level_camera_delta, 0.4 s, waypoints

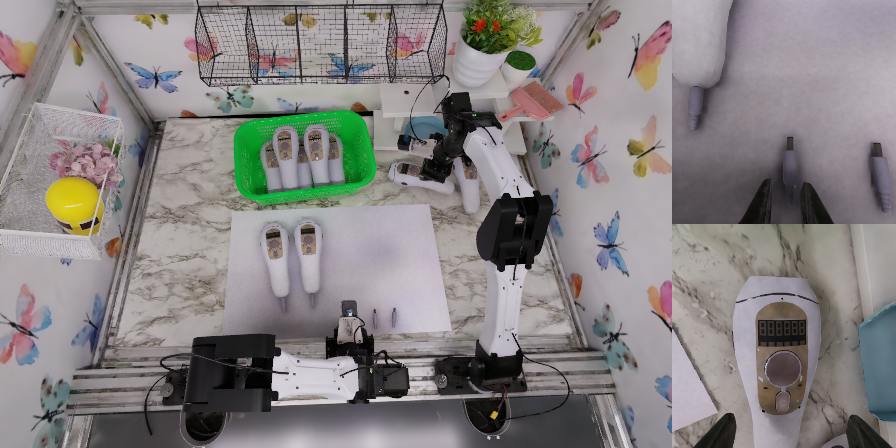R 260 801 570, -18 95 25, 29 -20 94, 69. L 40 858 153, -4 69 72, 100 1 4, 21. Camera 894, 1 90 44, 100 -2 0

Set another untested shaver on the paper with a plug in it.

R506537495499500500501 L502519514499498500501
